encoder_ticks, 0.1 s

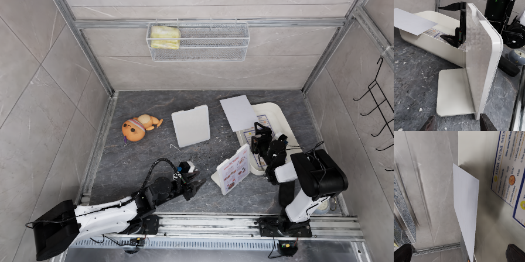R joints 10 101 19 70 -4 90, 396 -221 111, 95 24 -20, -19 -4 -98, 93. L joints -59 54 7 32 -1 -15, 160 36 151, 50 -83 -25, -79 -56 26, 43. Camera -104 28 932, 52 3 -85, 2 -100 -2
2167,3194,2263,2849,2006,3071,93,1377,2662,2124,2416,2042,1876,43

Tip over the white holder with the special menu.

2167,3194,2263,2849,2006,3071,94,1271,2752,2146,2520,1881,1843,44
